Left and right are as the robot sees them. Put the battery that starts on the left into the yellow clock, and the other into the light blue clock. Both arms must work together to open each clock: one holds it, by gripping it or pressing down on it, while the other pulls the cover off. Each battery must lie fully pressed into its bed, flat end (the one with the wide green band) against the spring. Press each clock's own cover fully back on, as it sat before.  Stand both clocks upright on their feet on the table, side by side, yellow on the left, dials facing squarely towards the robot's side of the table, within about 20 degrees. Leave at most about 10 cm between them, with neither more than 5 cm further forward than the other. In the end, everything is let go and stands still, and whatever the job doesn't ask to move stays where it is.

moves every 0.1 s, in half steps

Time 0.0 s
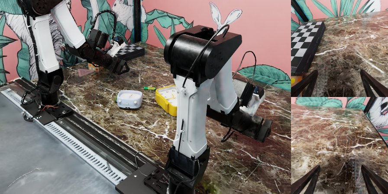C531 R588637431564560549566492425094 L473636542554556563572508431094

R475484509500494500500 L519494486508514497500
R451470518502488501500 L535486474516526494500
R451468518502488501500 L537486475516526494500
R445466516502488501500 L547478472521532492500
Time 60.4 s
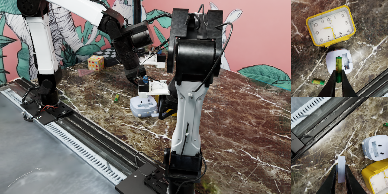C531 R512626429457590507492489599020 L498624466535594502516496401013

L492504488507472509500
L492504492507476505500
L496504489507478505500
L498502488506482502500
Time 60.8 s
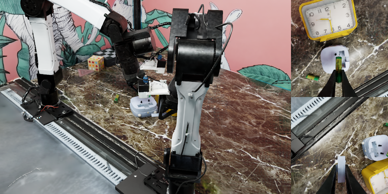C531 R512626429457590507492489599020 L497626462529596505524498403013

L501498492506484501500
L502498496506484501500
L502498496506486501500
L502498496506486501500
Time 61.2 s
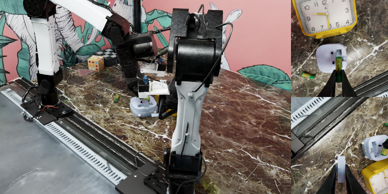C531 R512626429457590507492489599020 L496628459526596506529498404013

L502498496507488499500
L504494502508490497500
L504490506508492497500
L504488511508492497500
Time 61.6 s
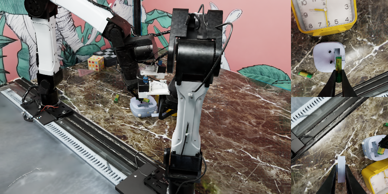C531 R512626429457590507492489599020 L496628458525597506531498405013

L506488511508494497500
L504490511508494497500
L504492511508496497500
L503492508506496496500
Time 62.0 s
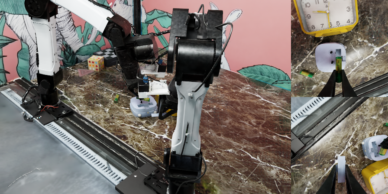C531 R512626429457590507492489599020 L497628459525596509532500405013

L502494505
L501494503
L502496501
L502496501
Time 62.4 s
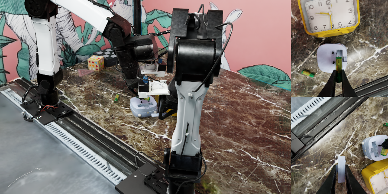C531 R512626429457590507492489599020 L497628459526596511533502406013

L501496498
L501496498
L501496498
L501496498
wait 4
L506508501
L510518502
L514530504
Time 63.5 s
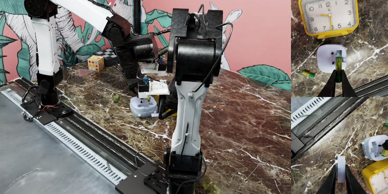C531 R512626429457590507492489599020 L498627459527596510533501406013

L514540504500500500500
L511548505
L508554508
L501550507501500507500
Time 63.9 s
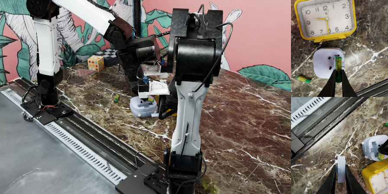C531 R512626429457590507492489599020 L500629459530595510533499406013

L499542508501500507500
L494538508501500507500
L494538508501500507500
L492538509501500509500
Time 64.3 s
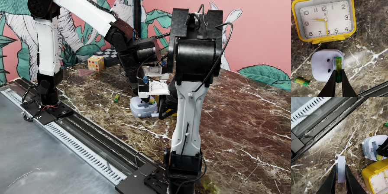C531 R512626429457590507492489599020 L501630458531595510534499406013

L489536510502500510500
L489536510502500510514
L488534508501500509509
L488534508502500510500
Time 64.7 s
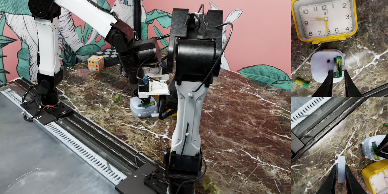C531 R512626429457590507492489599020 L501632459530595510534499406023

L489530506501502509500
L494516504
L497506501
hold
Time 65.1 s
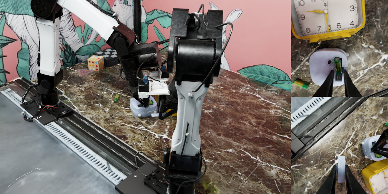C531 R512626429457590507492489599020 L500635460527596510533501406023

L495490496
L491482496
L489472495
L487464494
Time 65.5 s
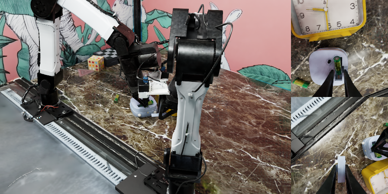C531 R512626429457590507492489599020 L499635460525596510533501406023

L483460493498500504500
L484456491495498507500
L491460492496498505500
L494466493
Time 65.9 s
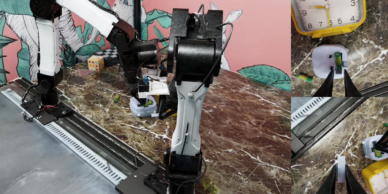C531 R512626429457590507492489599020 L497632460522597510533502406023

L496474494
L498476495
L502474494
L504476495
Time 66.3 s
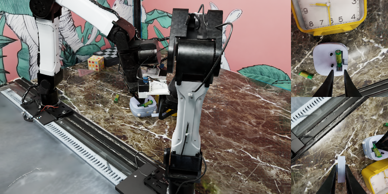C531 R512626429457590507492489599020 L497631460520597509534502406023

L504482495
L502492496
hold
hold
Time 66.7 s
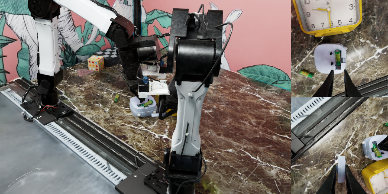C531 R512626429457590507492489599020 L497629459522597509534501406023

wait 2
R498500490 L518504508498502506500
R497500481 L536506518496502509500
R497500481 L534508517498504510500
R496498479 L530520522498504514500
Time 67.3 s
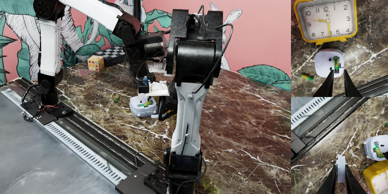C531 R512626428457590507492489599020 L502627460522597507534499406023

R496496479 L518524519499506517500
R497498477 L523522518497506516500
R496498479 L516522518499506513500
R497500477 L505522513500504511500
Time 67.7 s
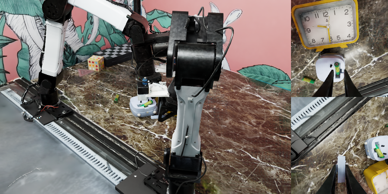C531 R511626426457590507492488599020 L506628462518598505533499406023

R496500474 L497522507500504511500
R495500472 L496520505501504509500
R495498472 L498520506501502507500
R495498472 L499522508501502507500
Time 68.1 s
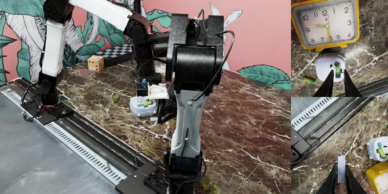C531 R511626423457590508492488599020 L506629462516599505533499405023

R495500472 L499522508501502507500
R497500477 L499518506
R496500483 L499512506
R498500488 L500510504
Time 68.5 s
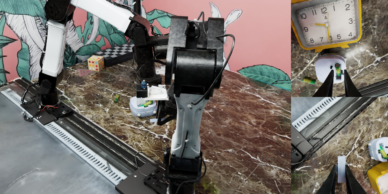C531 R511626422457590508492488599020 L506630462515599505532500405022

R498500488 L500510504
R498500488 L499508502
R498500488
R499500491
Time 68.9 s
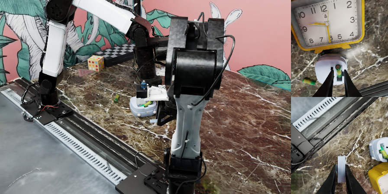C531 R510626421457590507492489599020 L506631463514599505532501405022

R498500495
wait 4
L499504502500498496500
L500510504499498491500
L498516504500498496500
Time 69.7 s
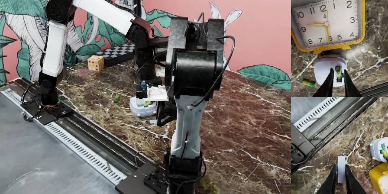C531 R510626420457590507492489599020 L506633463514599505532500405022

L498516504
L504506502
L499510502500498500500
L493516501
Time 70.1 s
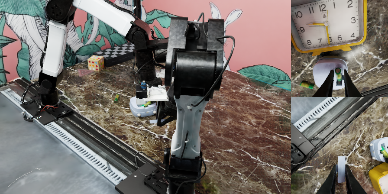C531 R510626420457590507492489599020 L507633463515599505532500405022

L488520502500498504500
L486526503501498507500
L488524502501498507500
L488518502
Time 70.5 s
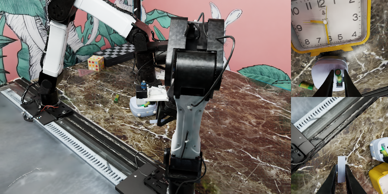C531 R510626420457590507492489599020 L506635463514599505532500405022

L490514502
L490510502
L492508503
L493508501
L493508501501498503495
L493506501500498500495
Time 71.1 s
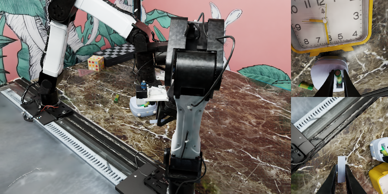C531 R510626420457590507492489599020 L506636463513599505532501405019

L493506501500500500494
L495504502500500500494
L497504503502498501494
L495504502502498501495
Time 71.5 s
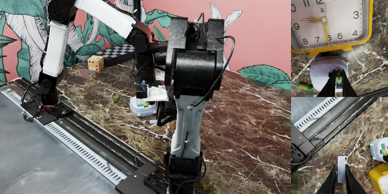C531 R510626420457590507492489599020 L506636463513599505532500405014

L495504502502500501495
L495504502502500501495
L495504502501500503507
L495504502
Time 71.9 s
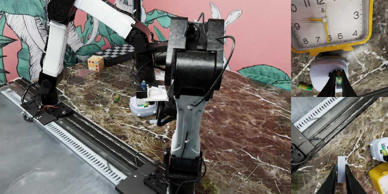C531 R510626420457590507492489599020 L506636463514599505532500405013

L495504502
L495504502
L497504503
L497504503
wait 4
L499496502497498512500
L501490503492498523500
L500486500487498536500
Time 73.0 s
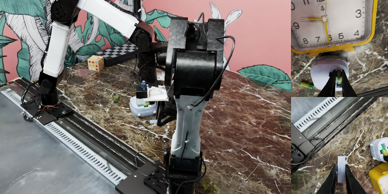C531 R510626420457590507493489599020 L506636464507600504533502406013

L496484498482498542500
L490484493480500546500
L485484489478502545500
L478488484482504532500
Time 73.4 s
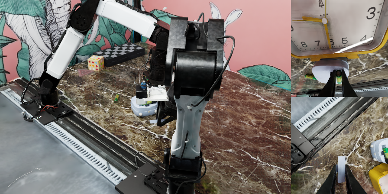C531 R510626420457590507493489599020 L507635465486599498535503406013

L475492483486504518500
L475494483489502510500
L485498485491502505500
L491494485492502503500
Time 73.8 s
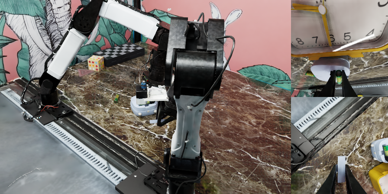C531 R510626420457590507493489599020 L505636465481598497534504406013

L491494485492502503500
L491494485492502503500
L491494485492502503500
L491494485492502503500
L491494485492502503500
L493494486493502501500
L496496489
